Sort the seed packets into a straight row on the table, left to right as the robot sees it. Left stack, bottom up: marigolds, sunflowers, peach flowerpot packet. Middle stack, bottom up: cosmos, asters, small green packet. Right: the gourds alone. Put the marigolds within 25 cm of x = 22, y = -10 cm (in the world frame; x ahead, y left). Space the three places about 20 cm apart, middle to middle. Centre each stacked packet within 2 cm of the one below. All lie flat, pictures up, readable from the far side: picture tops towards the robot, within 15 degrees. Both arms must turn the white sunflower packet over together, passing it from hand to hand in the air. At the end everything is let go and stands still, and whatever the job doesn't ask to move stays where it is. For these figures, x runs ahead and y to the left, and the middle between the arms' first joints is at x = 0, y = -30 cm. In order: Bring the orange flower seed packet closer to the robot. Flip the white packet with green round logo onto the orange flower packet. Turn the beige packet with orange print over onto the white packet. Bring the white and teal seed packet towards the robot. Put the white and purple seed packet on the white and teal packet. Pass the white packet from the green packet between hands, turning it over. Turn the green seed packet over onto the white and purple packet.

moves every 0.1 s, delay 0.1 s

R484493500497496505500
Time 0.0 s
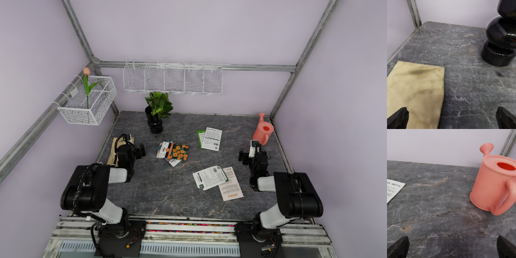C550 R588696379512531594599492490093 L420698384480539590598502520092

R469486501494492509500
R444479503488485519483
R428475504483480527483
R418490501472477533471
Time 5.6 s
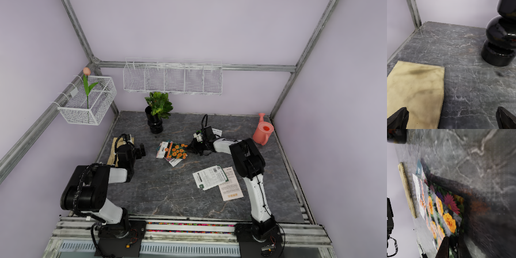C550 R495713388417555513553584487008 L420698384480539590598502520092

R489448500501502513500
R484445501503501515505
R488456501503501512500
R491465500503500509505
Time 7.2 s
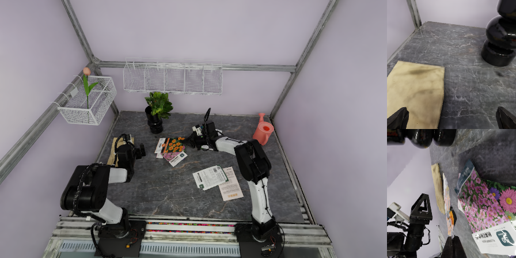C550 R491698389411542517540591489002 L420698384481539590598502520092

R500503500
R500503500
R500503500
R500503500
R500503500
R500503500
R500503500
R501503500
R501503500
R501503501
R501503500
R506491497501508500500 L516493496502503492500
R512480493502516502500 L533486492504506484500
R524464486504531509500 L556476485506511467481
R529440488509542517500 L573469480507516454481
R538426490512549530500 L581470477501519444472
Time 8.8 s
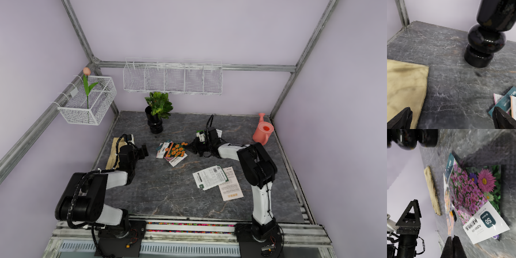C550 R498699378416545532539589476002 L433691381497536593597479511074

R543420495514553540500 L585474474495522439482
R544427499512546542500 L586476474486524438477
R542432500510539541500 L587473474481525439487
R530438508510527532500 L587466478476525443493
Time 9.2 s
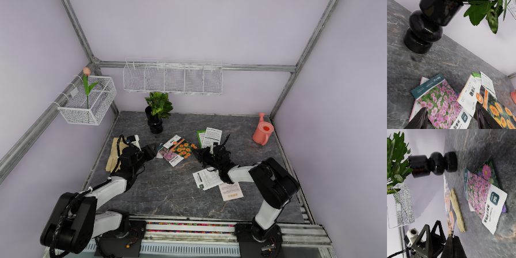C550 R509687371430519569500597474002 L461682372543532585566425496044

R519448509510517523500 L588457482475524448500
R511460510508510516500 L577456487477520459500
R507472506506506510500 L565464490479516468500
R505479504504504507500 L539480494484509481500
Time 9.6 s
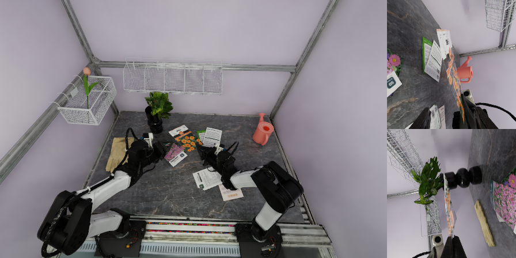C550 R511680373436507576487597480002 L482669368568526568534406502044

R505482503504503506500 L519491497489504489500
R504484502503502505500 L506496499494501494500
R502488501503502503500 L503496500497501497500
R502494500 L503495501
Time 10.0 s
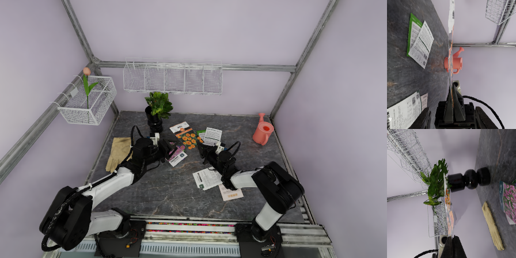C550 R512676373437502578482597483002 L486668367572526564526404510044

L503495501
R499502499 L503494502
R499503499 L502495501
R499503499 L501497501
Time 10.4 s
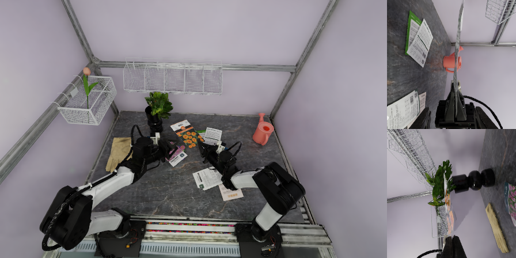C550 R512675373438501579481597484002 L487667367573526563525404510044

R499503499
R499503499
R499502499
R499502500
R500502500
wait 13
R500500500500500500490 L505503508501500499500
L510506516501501497500
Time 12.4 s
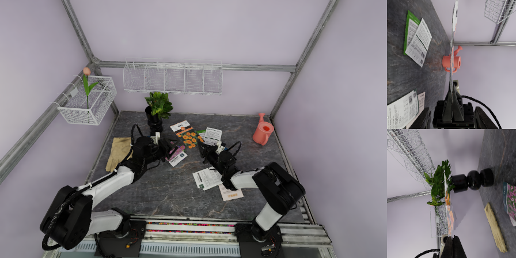C550 R512675373438501579482597484001 L488668368573526563525404511044

L514507521502501497489
L517502520503501496489
L519493517504501495484
L519490516504501495489
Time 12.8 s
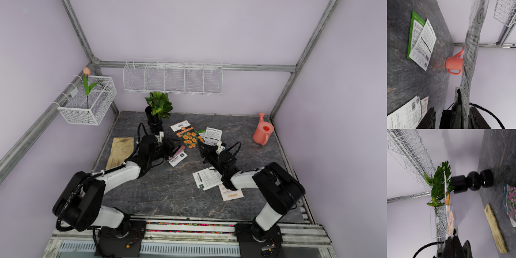C550 R514676374441502580482597484001 L492673374574527562525404511027

R495498497 L514490510504500496470
R494497496501496501500 L508493505503499497475
R497497499 L502495502502499498491
R497496499 L501496501
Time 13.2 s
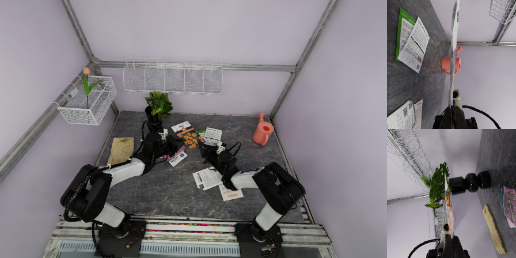C550 R513677374439503580483597483001 L495671376575524561524403509001

R497495499 L502496501
R497496499 L501496501
R497496499501499502524 L501497501
R497496499500499501524 L501497501
R498498500500499501517
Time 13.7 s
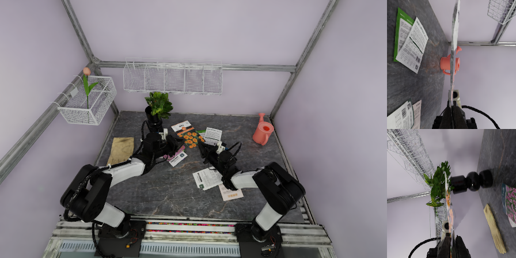C550 R512675373437501577482597484023 L496670376575522562522403508001

R503502503
R505502505499504500500 L499502500
R505502505499504500500 L499503500
R504502505499503500500 L499502500
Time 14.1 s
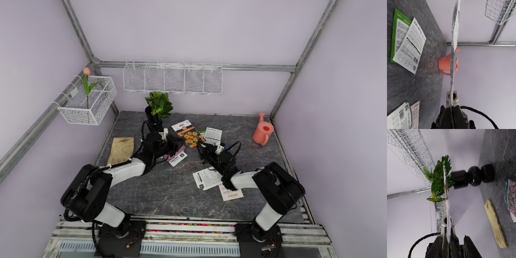C550 R511675372436501577482597484024 L496670376575522562522403508001

R504502504499503499500 L499502499
R503502504 L499502499
R502502502 L499502499
R501502502 L499502499
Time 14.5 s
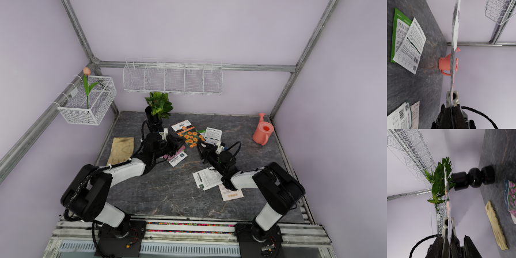C550 R512675373437500578481597484024 L496670376575522562522403508001

R500503501 L499502499
R500502500 L500502499
L500502499
L500502499
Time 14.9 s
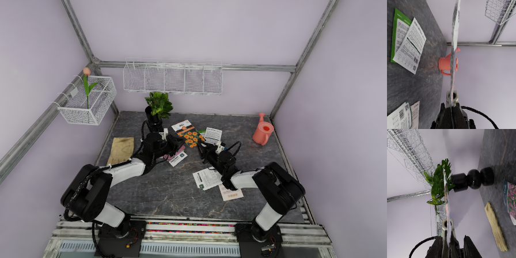C550 R512676373438502578482597483024 L496670376575522562522403508001

hold
L499502500
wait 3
R505499494 L500501499500500500505
R509500489
R518500478
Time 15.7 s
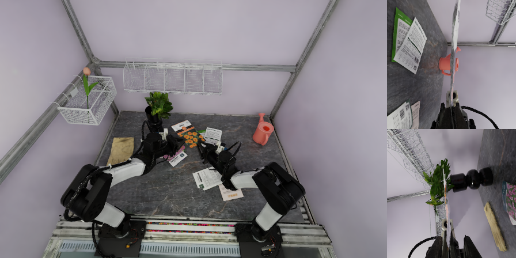C550 R513676371438503578483597483024 L496670376575522562522403508002

R525499470
R536500480500504495500 L488497491506500508500
R544502494499509488500 L477494483513501516500
R560509504494515478500 L465495472515505529500
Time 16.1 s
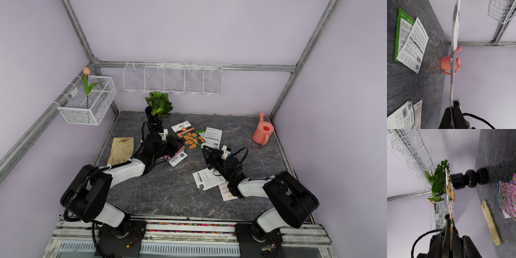C550 R522674366441503581484598485024 L494672373575525562527404506002

R573520504489519469500 L456495470515507538500
R584531497482520463500 L455507467507512542500
R588540491476520459500 L456520464498516544500
R587543482471518460500 L455531460489523540500
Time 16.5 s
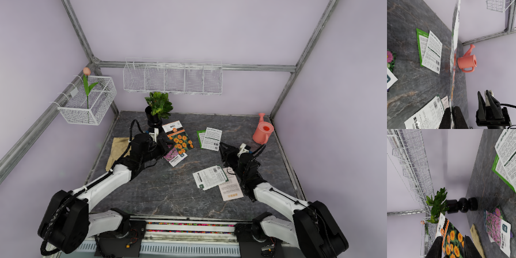C550 R547672367464521591506598480024 L479668366566541563558419491002

R586542473469516462500 L454537453483529535500
R572540468470511468500 L453544444477534521500
R559536466472507474500 L455547438473538508500
R533529473479502484500 L461549436473536491500
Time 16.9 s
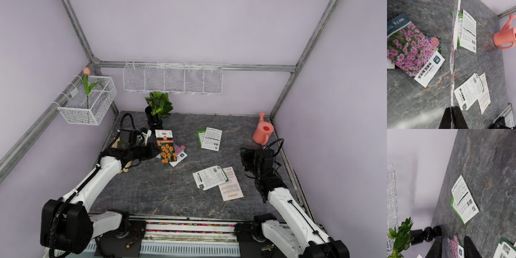C550 R572678361491549586529584455024 L461680358561569539577437490002

R516520481486500491500 L469541436477532478500
R503512489492498496500 L478532441483524467500
R500505494496498498500 L482526449487516461500
R499500497 L488519459490509462500
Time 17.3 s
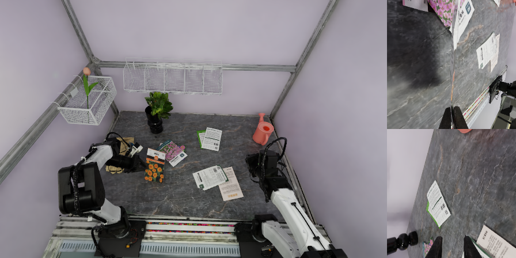C550 R576683356495560580535576445024 L445701342582558504558418497002

R499498499 L492513467492504466500
R499497500 L500498480498502476500
R499497500 L505488489501501484500
L507482495501500490500
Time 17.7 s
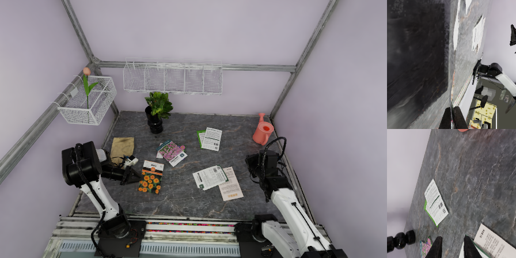C550 R576683356495561579536575445024 L442706337591542499542409498002

L507482497498499491500
L506484497496498492500
L506484497496497492500
L505487497495497493500
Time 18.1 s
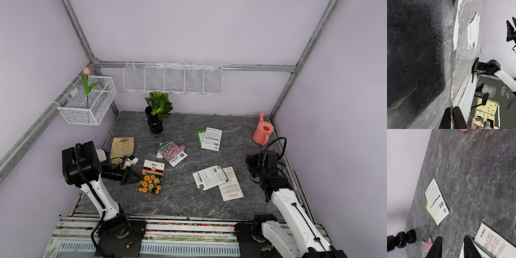C550 R575683356494560579536575445024 L443704336592539500539408496002

L503490497495498495500
L502493497496499497500
L501496498497499498500
hold
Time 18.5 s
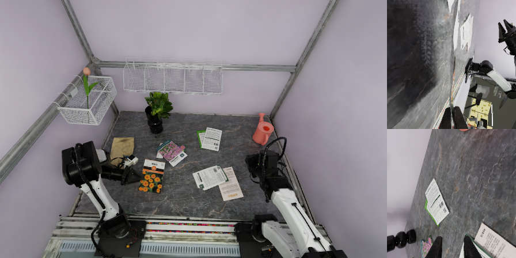C550 R575683356494560579536575445024 L444702336594535500535406499002

hold
hold
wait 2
L499511497500501504500
L498520494499501507500
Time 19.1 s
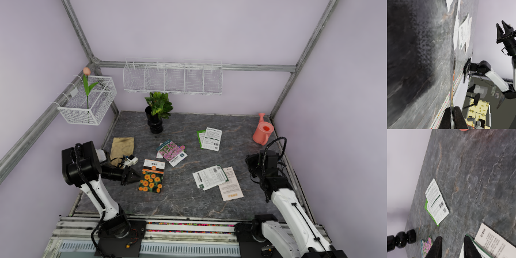C550 R575683356494560579536575445024 L444702336594535500535406500002

L498523494499501508500
L497523496500501508500
L494524499501501513500
L493527499500501519500
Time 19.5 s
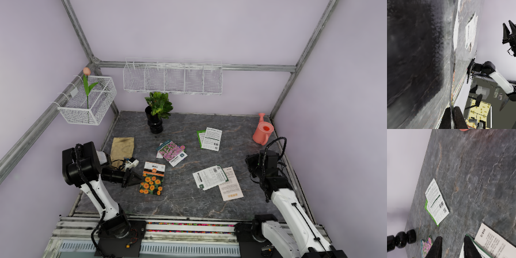C550 R575683356494560579536575445024 L444708334592540500540408502002

L493530500500502526514
L493532502502502531508
L493526504501502525511
L492519506501500517500
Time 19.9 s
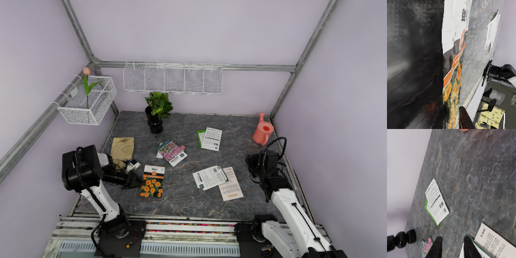C550 R575683356494560579536576445024 L444714332582558498558418501013

L491513508501499511500
L494509506502500508500
L495506504502501506500
L496505503502501505500
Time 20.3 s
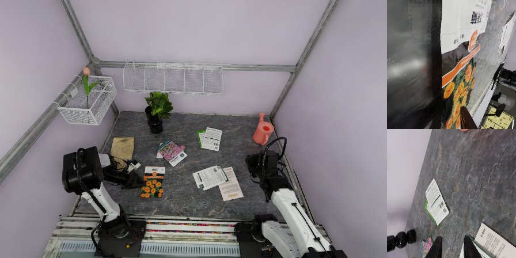C550 R575683356494560579536576445024 L442716333579561499561421502015

L497503503502501504500
L498501502502501503500
hold
hold
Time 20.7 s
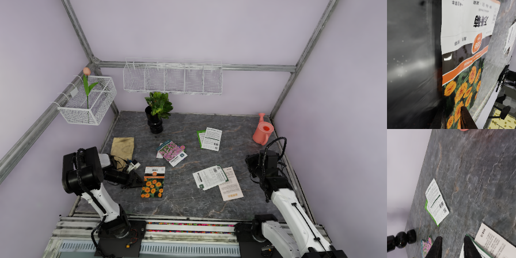C550 R575683356494560579536576445024 L441716334577564500564423500015

hold
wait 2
R493505495500492491500 L493498500
R485510490500483481500 L485496499
R477517483500470467500 L485484501501502500500
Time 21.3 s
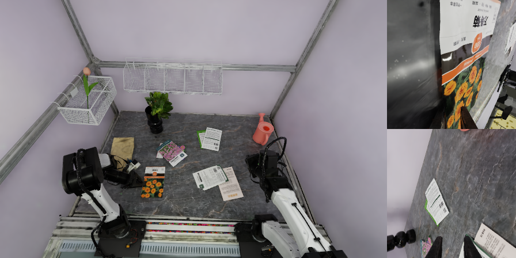C550 R573682355492559580546573450024 L440716334576565500565424500015

R472527477500461456500 L488473503501504501500
R474535473500456448500 L517467507502513504500
R476536472501453444500 L542464511505520507500
R478534473503451443506 L563468514506525510496
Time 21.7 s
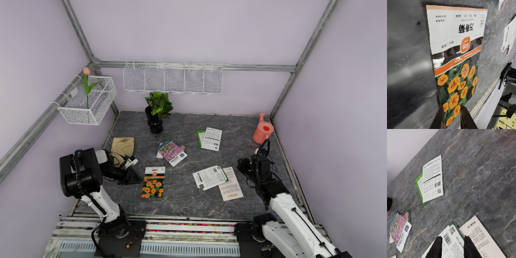C550 R563687350484562577588544483025 L446707337572569492568428483015

R479532474505450442506 L566474518505524511500
R480533474506450442505 L565482523506522513494
R481533475508449442500 L565487528509522514500
R482532476510449443500 L567494530512522514500
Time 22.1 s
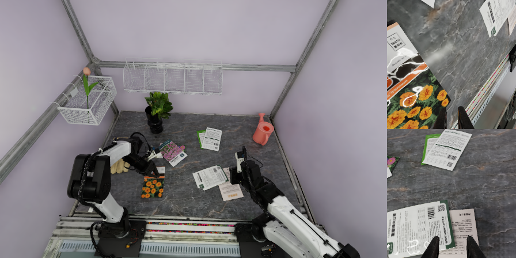C550 R555692344479565573596500528031 L468700340560577479565438457008

R483531476511449444500 L567501532514523513500
R481529478513449445500 L567506533516523512492
R480529479515448446500 L567509535518523510492
R479528480517448447500 L568513535519523508500
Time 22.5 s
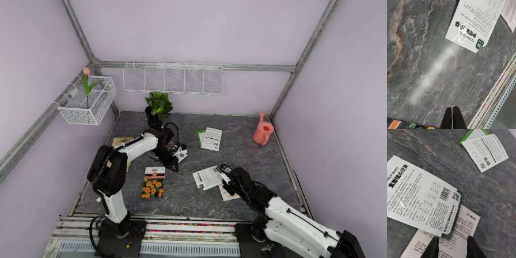C550 R546698338475569568557454568031 L492699347544586476554453430000

R478527481518448448500 L569516535520522506500
R479523484517454455500 L568521534520522503500
R482521487516461462500 L568525534520523501500
R492515493512475474500 L559527531518520499500
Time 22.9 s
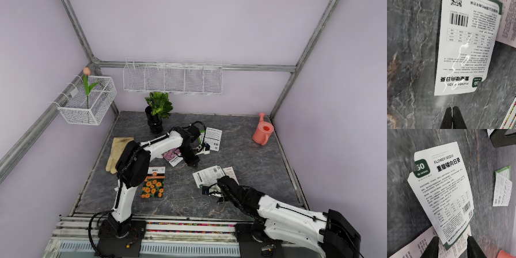C550 R536704333474571565494432573031 L515704353536591482536469412000

R499510496508486485500 L551528528515517499500
R504507498504494491500 L529521520510511499500
R505509497502496494500 L515512516507506499500
R506510496500497494500 L504506511505503499500
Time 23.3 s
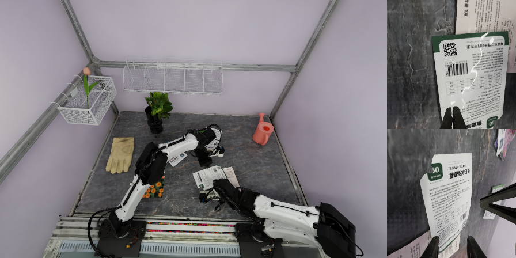C550 R535704333473569567480428566031 L527710357535593486523477405000

R505511495500498495500 L504504511504502499500
R505509495499499496500 L504504511503501499500
R503507496 L504504510503501499500
R502503499 L503504508
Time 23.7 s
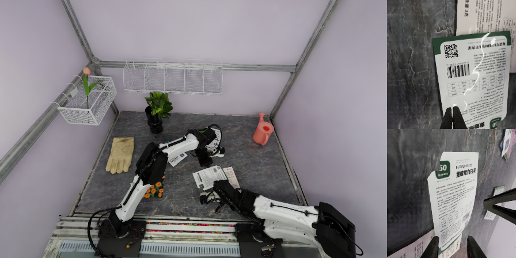C550 R535706332474570567476429566031 L528710359535593487521479405000

R502503499 L502505505
R501502499 L501504503
R501502499 L501501502
hold
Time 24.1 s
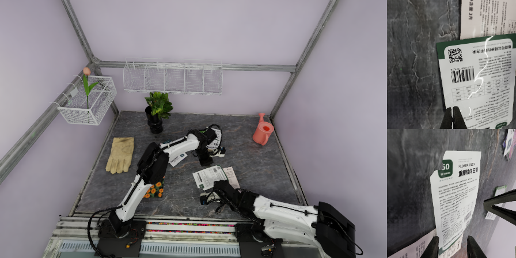C550 R536706332475570566476429566031 L528711359535593488520480404000

hold
hold
L487499497502501502514
L474500493503503504507
L452499485505506509537
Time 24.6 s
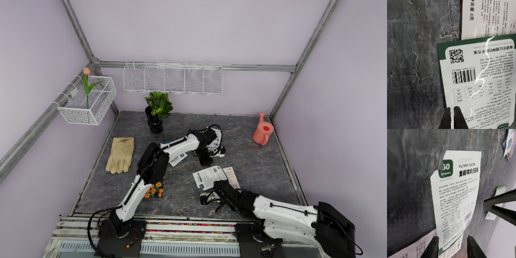C550 R536706332475570566476429566031 L524715357530594487519480404014

L438488482509508512530
L431480482512511513540
L429479481513513513534
L428485479511514514528
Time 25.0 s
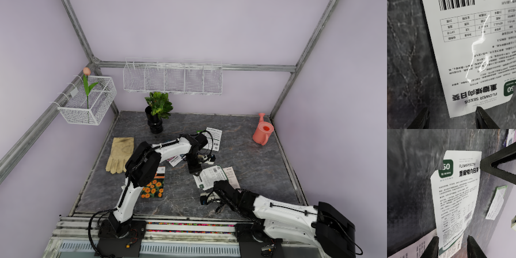C550 R536706332475571566476429566031 L503713351516598492511490401068

L426492477509514516512
L437494480507512514500
L448494483505511512500
L468503490504507507500
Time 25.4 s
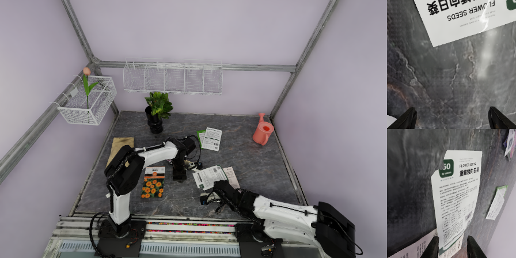C550 R536706332475571566476429566031 L485712345503600497501497400075

L481513494502504504500
L489518496501502502500
L494517498
L492512498
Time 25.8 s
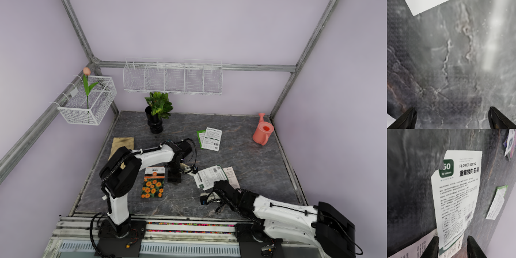C550 R536706332475571566476429566031 L483716345501600499498499400075

L488509497
L483505496
L480503495
L479501494
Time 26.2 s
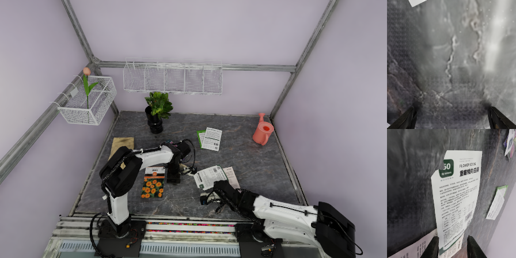C550 R536706332475571566476429566031 L480719345501600499498499400075

L480499494
L478499493
L478498493
L478498492
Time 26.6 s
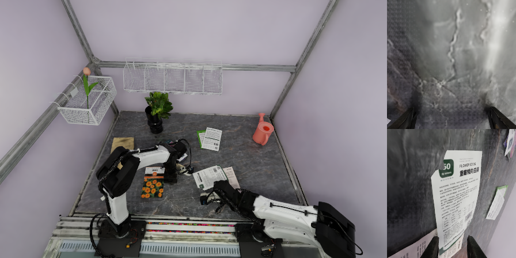C550 R536706332475571566476429566031 L477719346502600500498500400075

L478498492
L478498491
L478498491
L483498491
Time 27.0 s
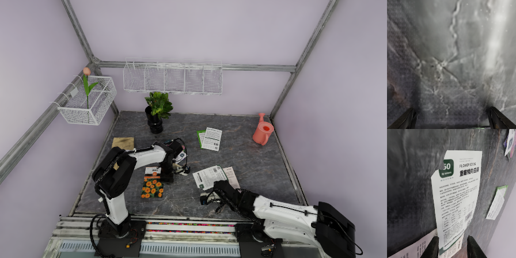C550 R536706332475571566476429566031 L472719346502600500498500400075

L488498491
L496498492
L501498492
L511485493
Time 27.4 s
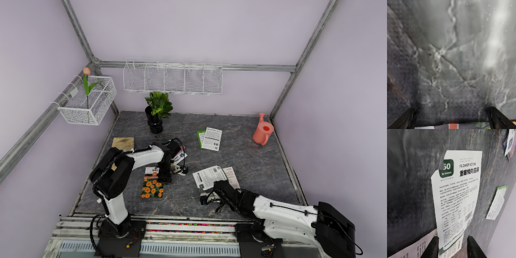C550 R536706332475571566476429566031 L471719346501600499497499400075

L519472493
L527459495
L527453495
L514467491498497502500
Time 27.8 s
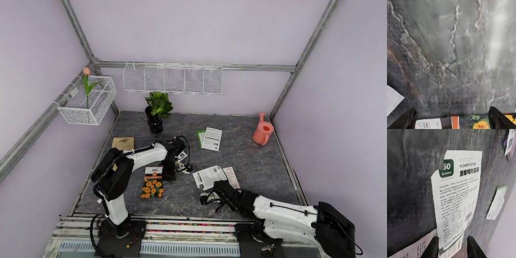C550 R536706332475571566476429566031 L480707348503600503495503400075

L502484488496497503500
L494497486495497504500
L494498489497497503500
L497498493498498502500
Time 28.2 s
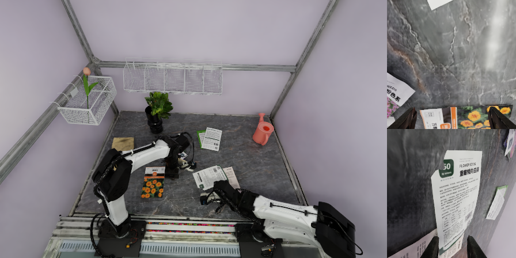C550 R536706332475571566476429566031 L480705346501600500496500400075

L498498494
L499498495
L500498496
L500498498
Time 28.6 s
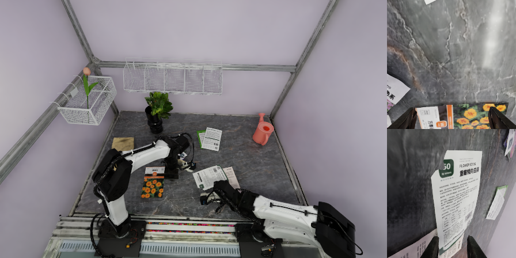C550 R536706332475571566476429566031 L480705345500600499498499400075

L500498500
L500498500
L500498501
L500498501
hold
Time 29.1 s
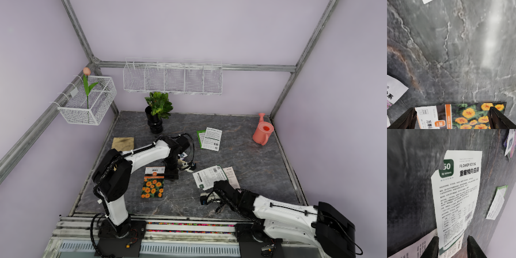C550 R536706332475571566476429566031 L480705344500600499498499400075

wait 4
L513502505500498497500
L526504510499496495500
L549507518498492489464
L567513523495489485464
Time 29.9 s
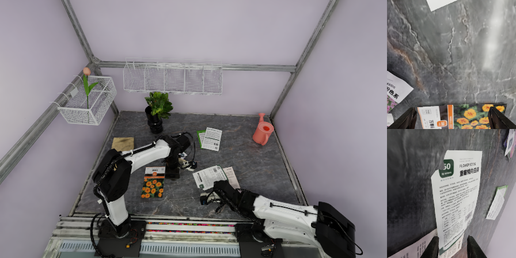C550 R536706332475571566476429566031 L487704348505600500501500400050

L577517524492487482460
L581517525491485480467
L581515524490485479468
L581514523488486480485
